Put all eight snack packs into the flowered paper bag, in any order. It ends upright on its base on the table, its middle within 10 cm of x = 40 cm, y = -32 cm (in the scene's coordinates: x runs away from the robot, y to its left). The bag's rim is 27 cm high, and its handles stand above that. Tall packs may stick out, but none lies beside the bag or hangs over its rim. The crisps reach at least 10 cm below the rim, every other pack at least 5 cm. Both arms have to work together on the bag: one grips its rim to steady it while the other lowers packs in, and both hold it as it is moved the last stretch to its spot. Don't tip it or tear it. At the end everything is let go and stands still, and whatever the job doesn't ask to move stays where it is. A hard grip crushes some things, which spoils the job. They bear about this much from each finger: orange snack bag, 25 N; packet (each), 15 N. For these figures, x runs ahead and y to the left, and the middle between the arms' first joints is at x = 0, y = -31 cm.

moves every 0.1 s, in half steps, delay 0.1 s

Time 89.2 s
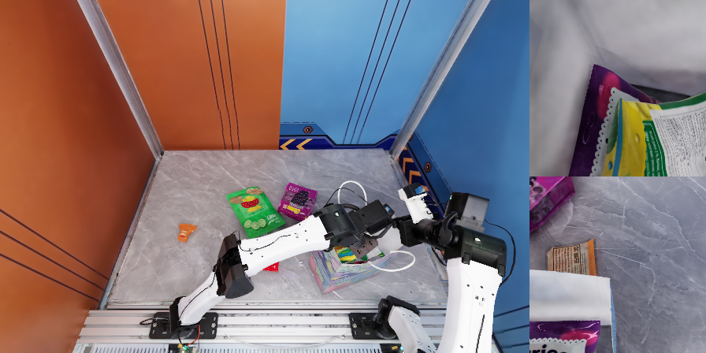C550 R591654335481572566596499528002 L570669328548582532550505413008

L499532493497510507493
L497522492497508507493
L497522492497508507493
L498520490499508508493
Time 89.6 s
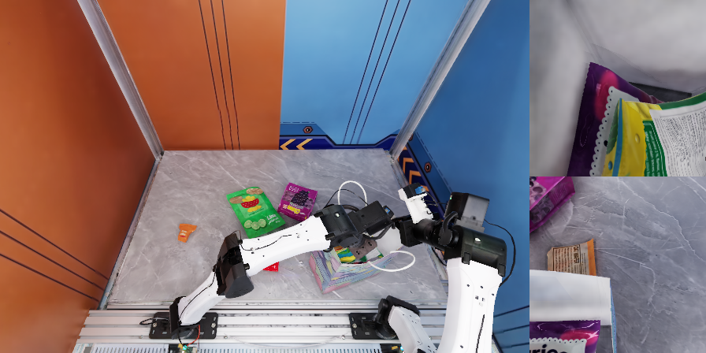C550 R591654335481572566596499528002 L570670328548582531549505413008

L498520490499508508493
L497520492499506508493
L497520492497506507493
L497518492498504505493
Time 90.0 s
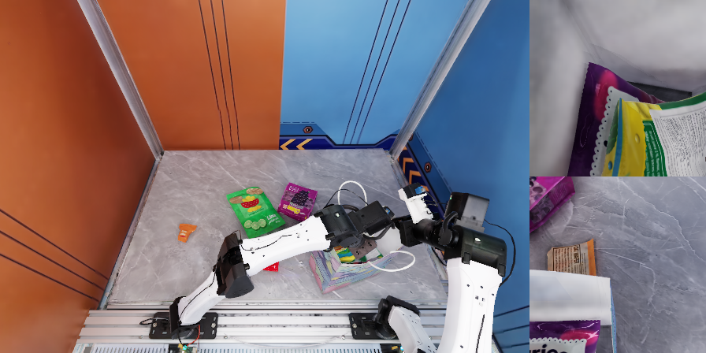C550 R591654335481572566596499528002 L570671328547582531547505412008

L497516492498504505493
L497514492498502505493
L497512492
L497512492
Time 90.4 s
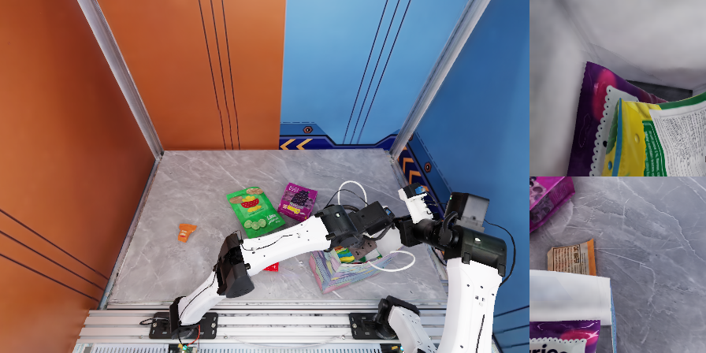C550 R591654335481572566596499528002 L570671328547583530547506412008

L496508494
L495508496
L495508498
L495506496
L497506497
L498504499
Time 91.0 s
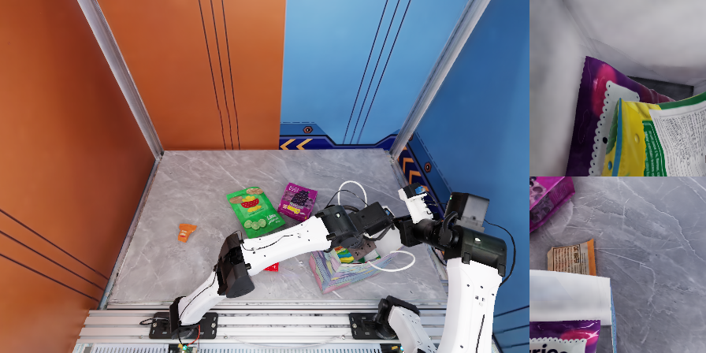C550 R591654335481572566596500528002 L569673328546584530546506412008

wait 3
L503496499
hold
hold
L501496503
L501498503
hold
L502496501501500498523
L502498501501500498523
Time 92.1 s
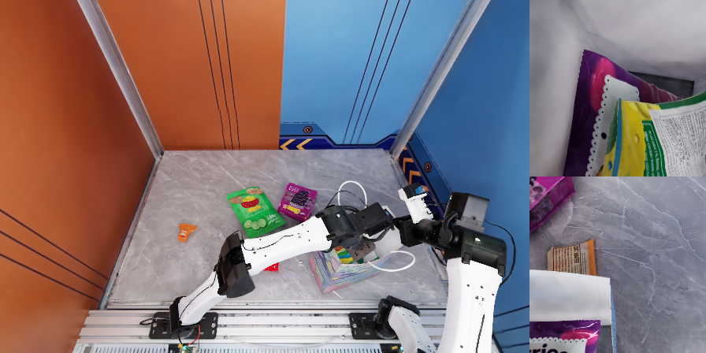C550 R591654335481572566596500528002 L569673327545584529546506411012

L501498503501500498518
hold
L501492507
L501488507506498496500
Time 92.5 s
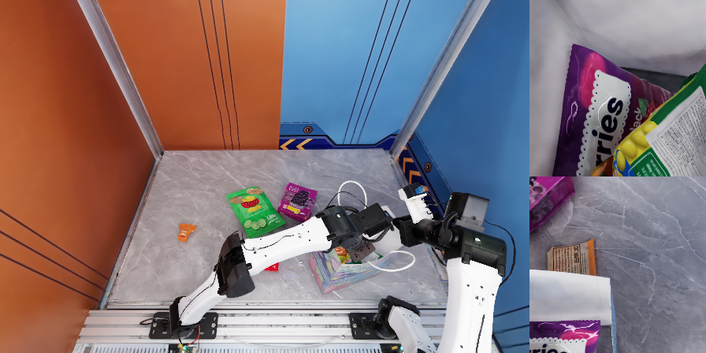C550 R591654335481572566596500528002 L569674326545585526545504411030

L501488507506498496500
L501488507503498497500
L505458504499498487500
L509432500493498477500
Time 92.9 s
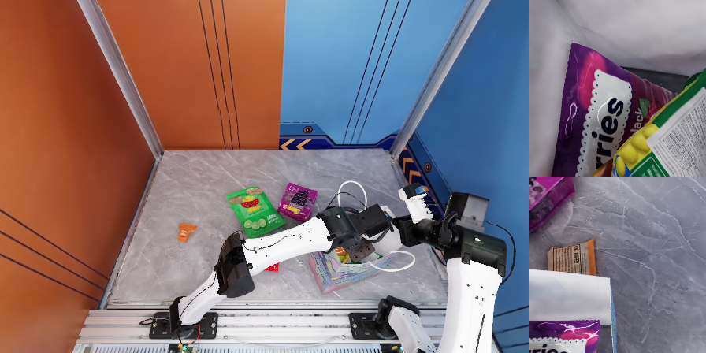C550 R591654335481572566596500528002 L569675326545585527545504411030

L504406495498500475500
L498382495504502471500
L481366494510506474500
L465360489515512476500
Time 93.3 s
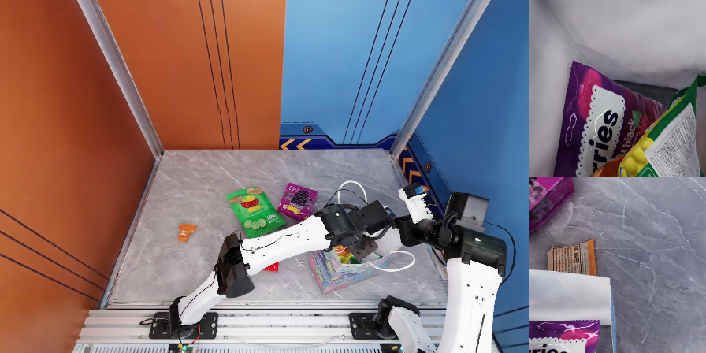C550 R591654335481572566596500528002 L570667326551582527545501411030

L458354486513520475500
L453356482511526476500
L446368494509524475500
L439376508506518476500
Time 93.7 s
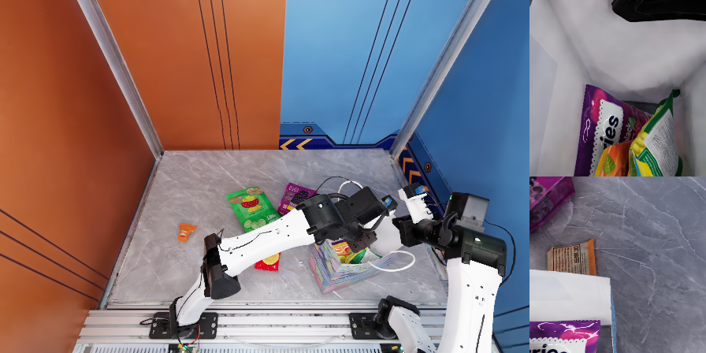C550 R591654335481572566596500528002 L565648325562573527538502407030

L423380531509510475500
L411382548509504475500
L395396565512498479500
L388406575513494480500
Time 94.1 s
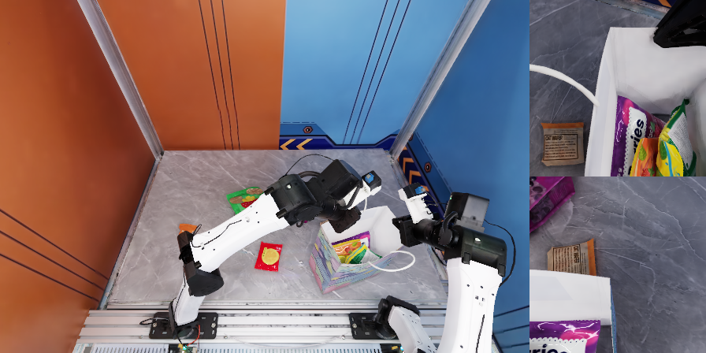C550 R591654335481572566596500528002 L553632334569565531539502408030

L380434578514490484500
L379450580515488487500
L379470580514486493500
L379480580513486495500
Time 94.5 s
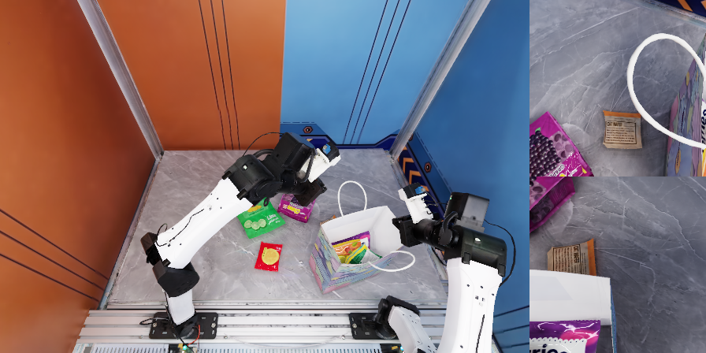C550 R591654335481572566596500528002 L531627350566562542551505414030

L380500574511484500500
L378514568507484503500
L378528558505484504500
L378536553504484506500
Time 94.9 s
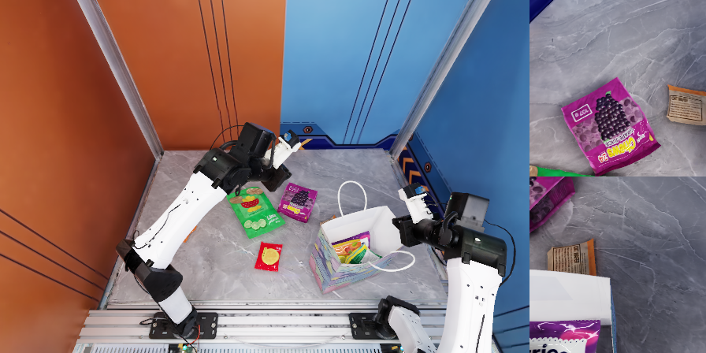C550 R591654335481572566596500528002 L509633364555565552563508423030

L376546543501482507500
L376548537500482509500
L376556528497482507500
L375562521494482508500
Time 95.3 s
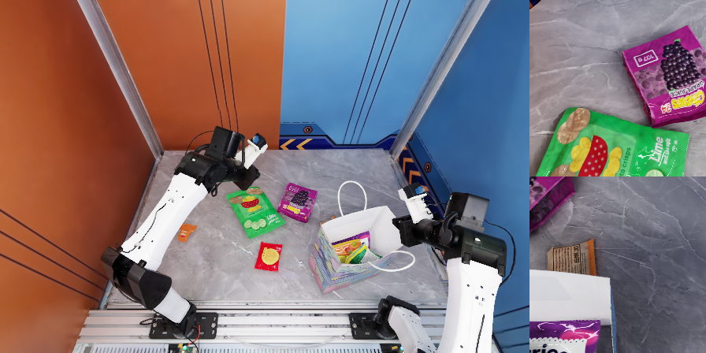C550 R591654335481572566596500528002 L485646371541572556574510433030

L376568508492482508500
L377570500492482508500
L381574487490482507500
L384574481489482506500
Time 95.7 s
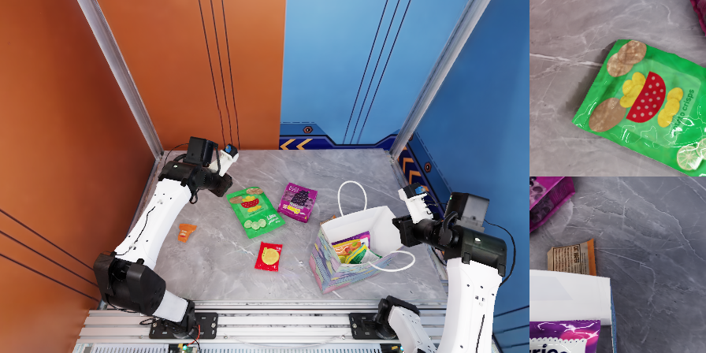C550 R591654335481572566596500528002 L462662372526580553583509445030

L387580468488482503500
L391584460486482502500
L397586446482482501500
L402586439483482499500
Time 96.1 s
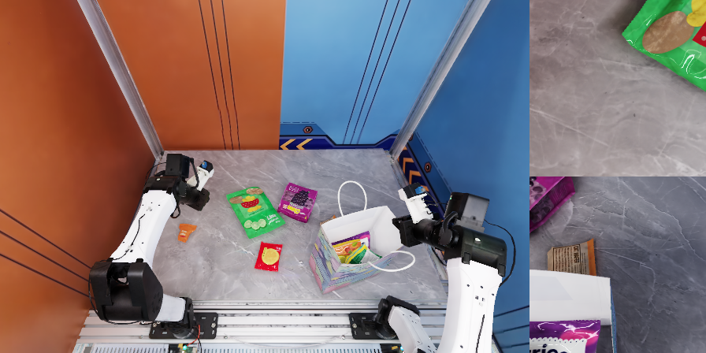C550 R591654335481572566596500528002 L441678366515588546590507458030

L415580434484482497500
L428578431484484497500
L446564434486488496500
L457556439489490495500
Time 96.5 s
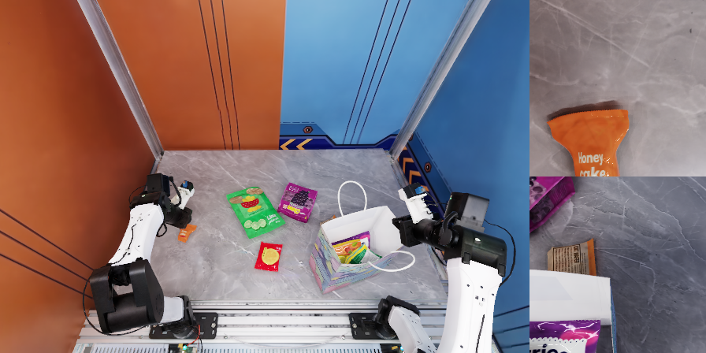C550 R591654335481572566596500528002 L427693354509593536595503470030

L466548443492490494500
L472544446492492494500
L487526466496496494500
L499510482
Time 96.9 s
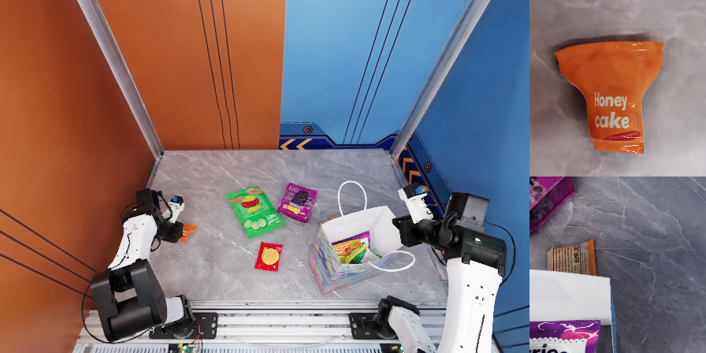C550 R591654335481572566596500528002 L420701345507595531597501477030

L509498495502504495500
L511496496502504495500
L511498494501504494500
L511498494501504494500
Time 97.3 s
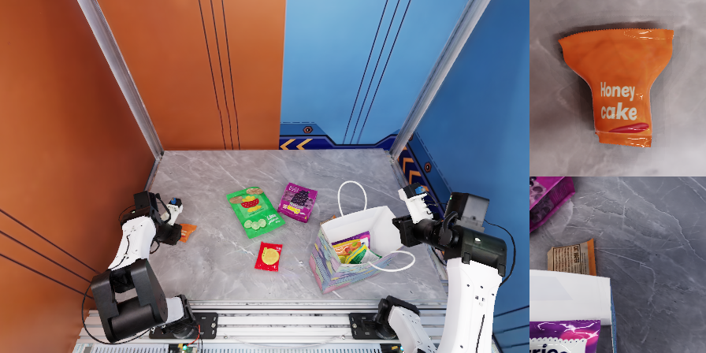C550 R591654335481572566596500528002 L420701346506595532597501477030

L510498493501502494500
L508500492
L506502492
L505502493
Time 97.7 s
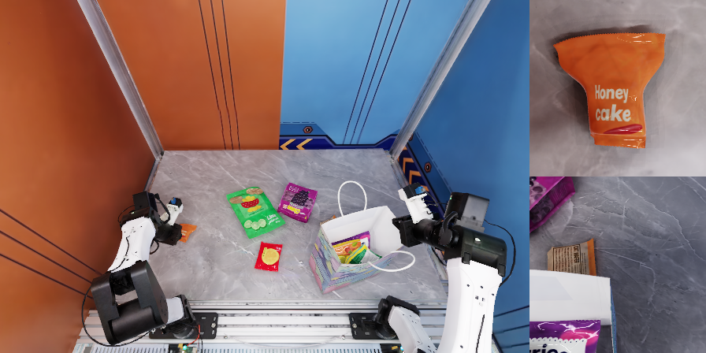C550 R591654335481572566596500528002 L421700346509594533597499476030

L502502495
hold
hold
hold
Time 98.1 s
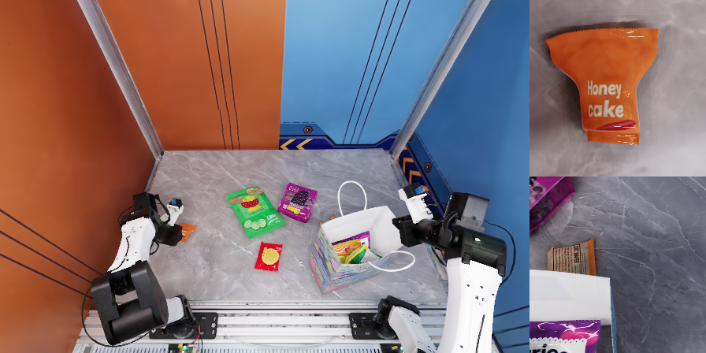C550 R591654335481572566596500528002 L421700345510594532597498476030

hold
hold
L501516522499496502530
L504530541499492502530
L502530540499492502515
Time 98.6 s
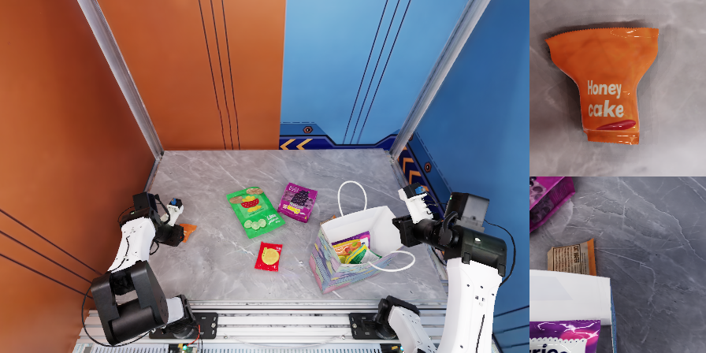C550 R591654335481572566596500528002 L421702346510594532597498476060

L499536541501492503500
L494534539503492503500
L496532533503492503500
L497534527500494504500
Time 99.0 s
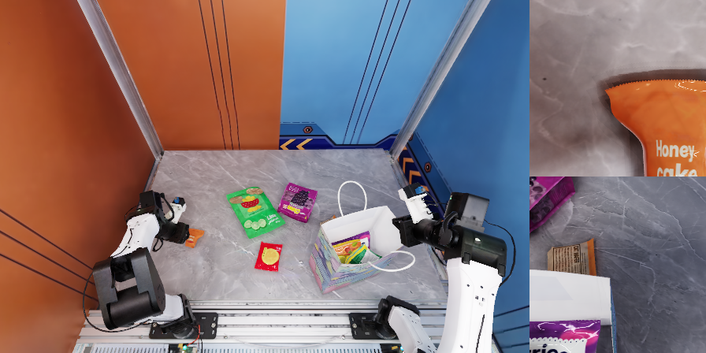C550 R591654335481572566596500528002 L422707350510594531598496478060

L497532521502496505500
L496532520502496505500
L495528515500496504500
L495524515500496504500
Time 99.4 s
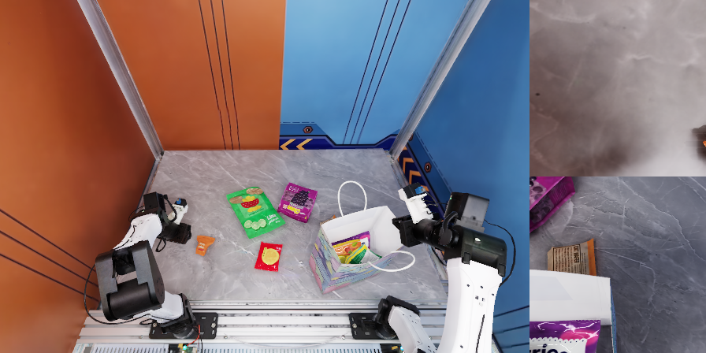C550 R591654335481572566596500528002 L422711351510594531598497479060

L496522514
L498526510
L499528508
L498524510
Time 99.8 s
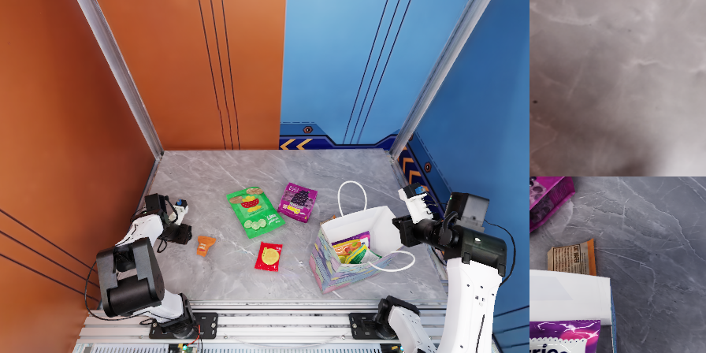C550 R591654335481572566596500528002 L422713352510594532598497480060

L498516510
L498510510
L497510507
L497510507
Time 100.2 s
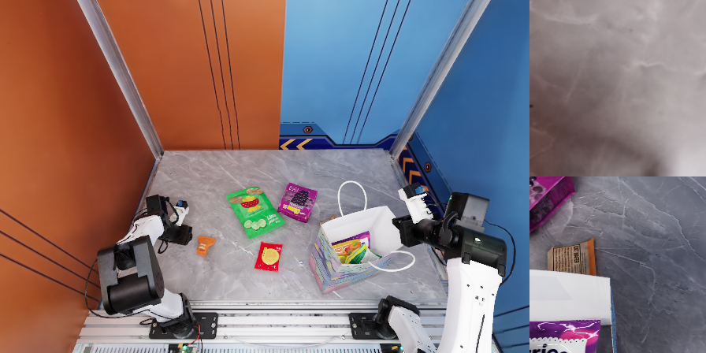C550 R591654335481572566596500528002 L422714352509594532598497480060

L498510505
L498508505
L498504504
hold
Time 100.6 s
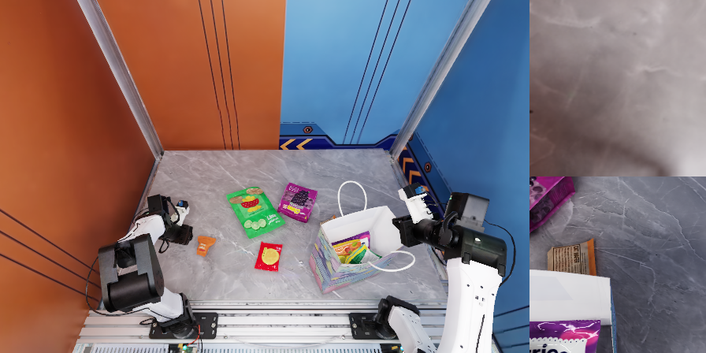C550 R591654335481572566596500528002 L422715353508594532598498480060

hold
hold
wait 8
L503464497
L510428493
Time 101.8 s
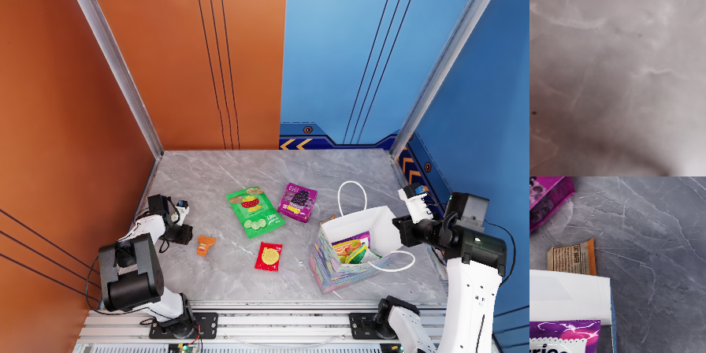C550 R591654335481572566596500528002 L422715353507595531598499481060

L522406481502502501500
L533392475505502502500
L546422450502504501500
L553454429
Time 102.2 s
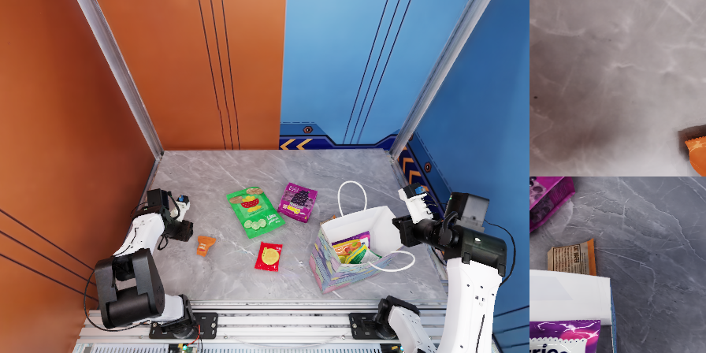C550 R591654335481572566596500528002 L427702350508594534597500478060

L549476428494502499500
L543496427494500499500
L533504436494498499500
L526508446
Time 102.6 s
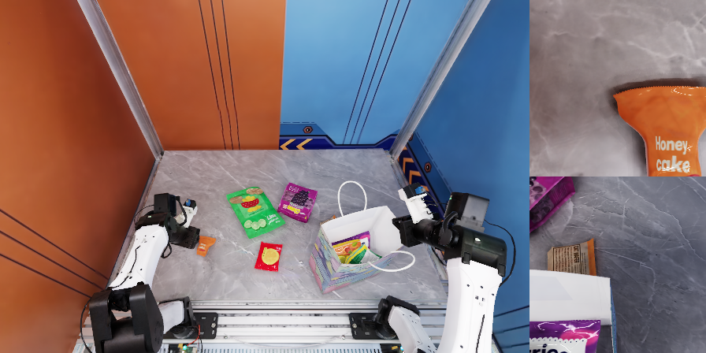C550 R591654335481572566596500528002 L435699341509594533597499474060

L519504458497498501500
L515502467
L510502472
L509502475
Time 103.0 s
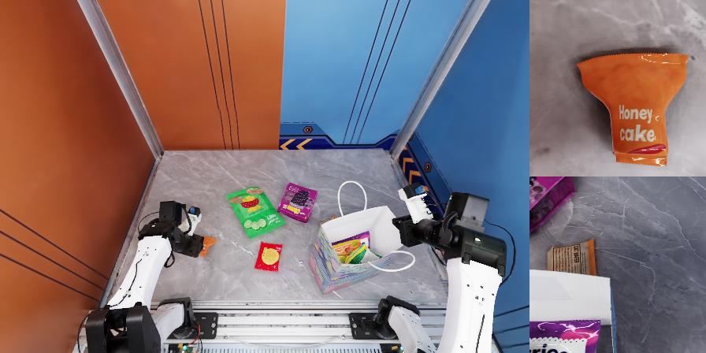C550 R591654335481572566596500528002 L438700336509594532596499474060

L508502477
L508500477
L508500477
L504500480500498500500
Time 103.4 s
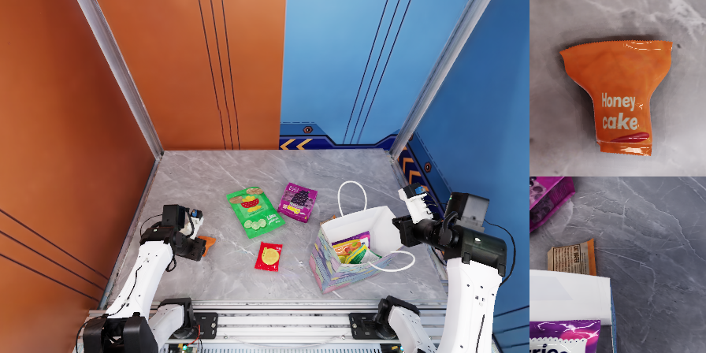C550 R591654335481572566596500528002 L440700333509594532596499474060

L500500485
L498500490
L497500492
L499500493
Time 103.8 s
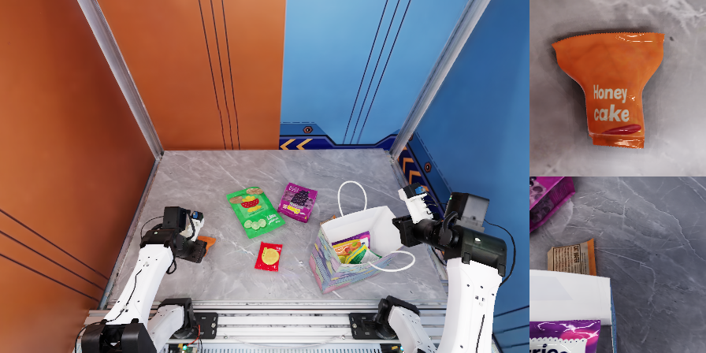C550 R591654335481572566596500528002 L441700332510594532597499474060

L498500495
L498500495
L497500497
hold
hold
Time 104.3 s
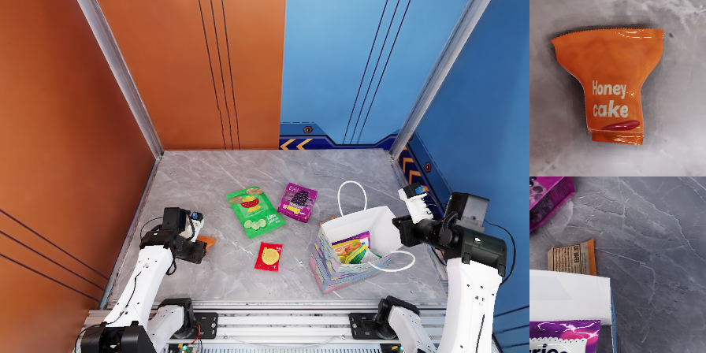C550 R591654335481572566596500528002 L441700332509594532597499474060

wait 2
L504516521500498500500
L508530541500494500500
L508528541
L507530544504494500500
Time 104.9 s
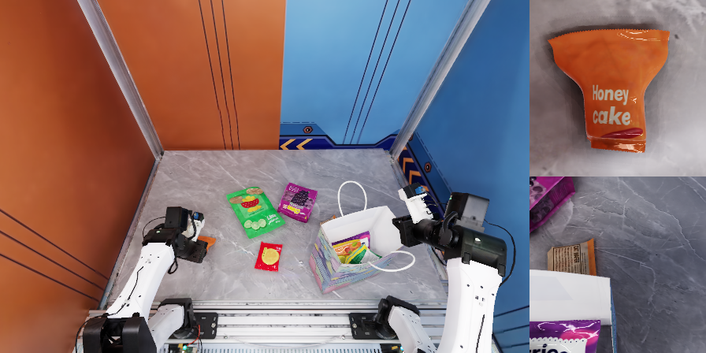C550 R591654335481572566596500528002 L441705333509596528597498476060

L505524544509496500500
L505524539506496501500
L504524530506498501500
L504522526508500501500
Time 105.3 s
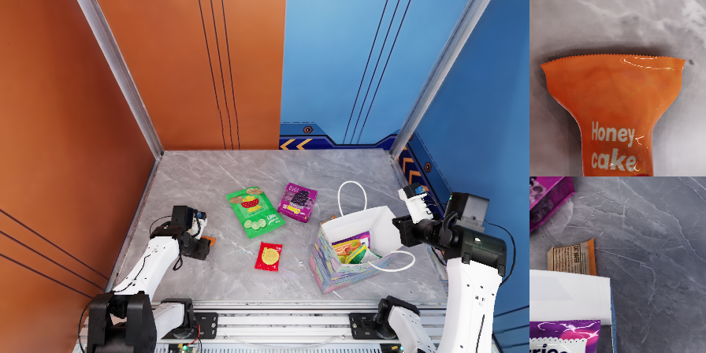C550 R591654335481572566596500528002 L442709337508595529598499478060

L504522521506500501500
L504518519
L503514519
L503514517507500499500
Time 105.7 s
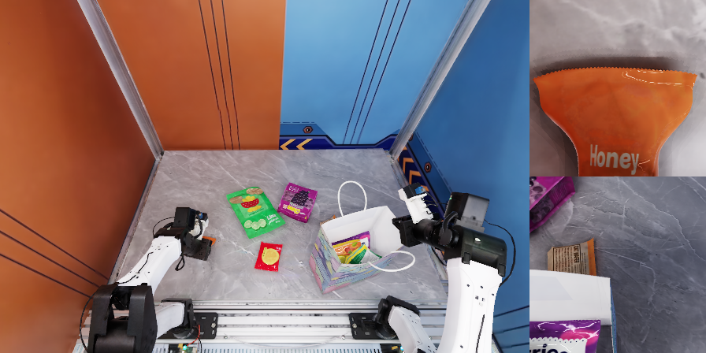C550 R591654335481572566596500528002 L442712338507595530598499478060

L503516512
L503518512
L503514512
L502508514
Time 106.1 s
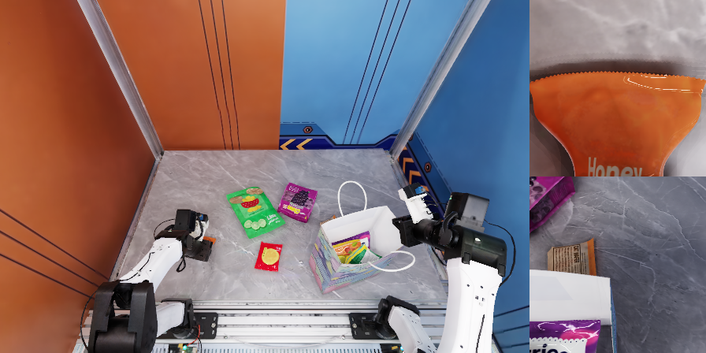C550 R591654335481572566596500528002 L442715338507595531598499479060

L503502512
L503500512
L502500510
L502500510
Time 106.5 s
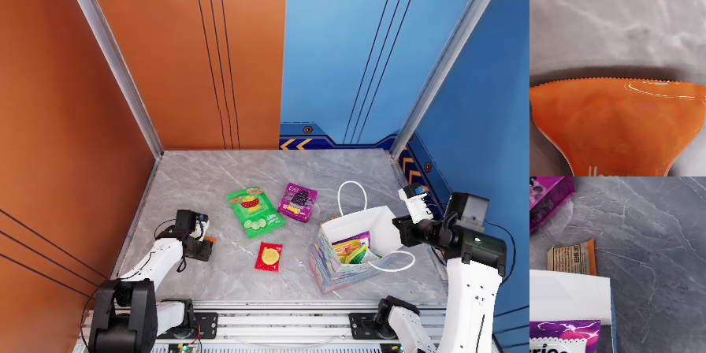C550 R591654335481572566596500528002 L442715339507595532598500479060

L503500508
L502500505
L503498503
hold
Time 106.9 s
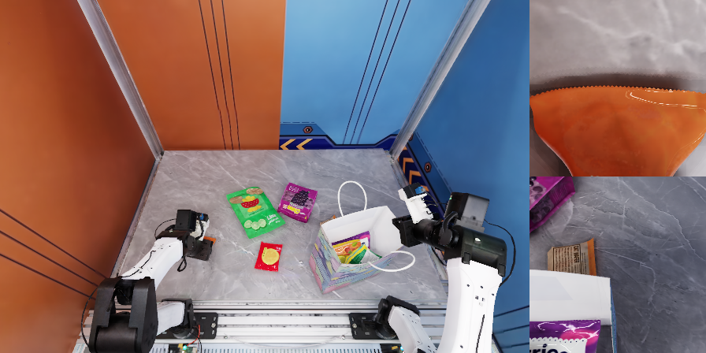C550 R591654335481572566596500528002 L442715340507594532598500479060

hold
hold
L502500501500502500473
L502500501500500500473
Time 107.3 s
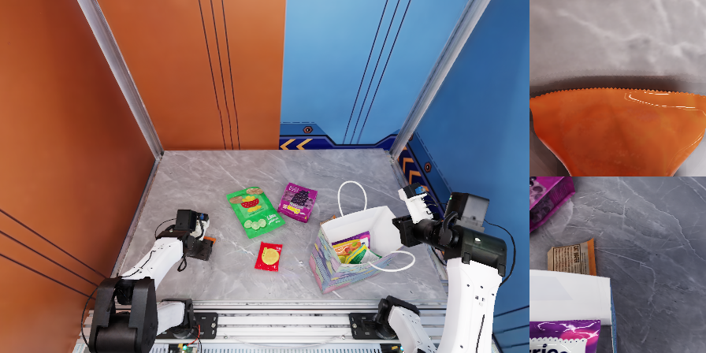C550 R591654335481572566596500528002 L442715340507594532598500478047

L502500501500500500485
hold
hold
hold
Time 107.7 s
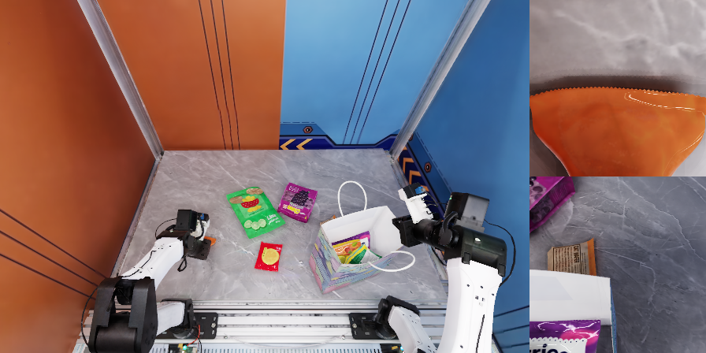C550 R591654335481572566596500528002 L442715340508594532598500478033

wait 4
L500474500500500500495
L499446502500500500495
L507416510503504499495
L515392520509506500495
L533384530512514499495
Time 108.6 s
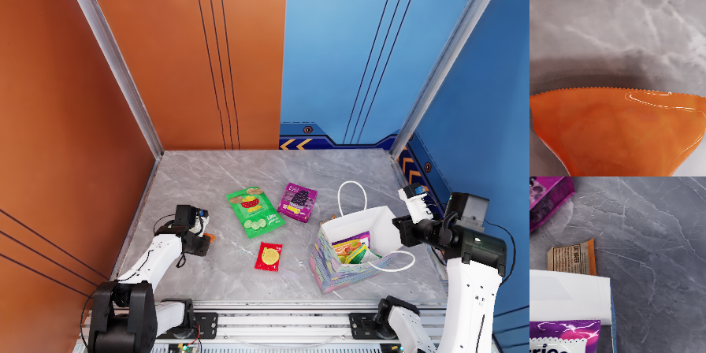C550 R591654335481572566596500528002 L443706343508593535597500477031

L545386531512518499508
L563384541517524497500
L575386548521526496500
L587386550523528493500
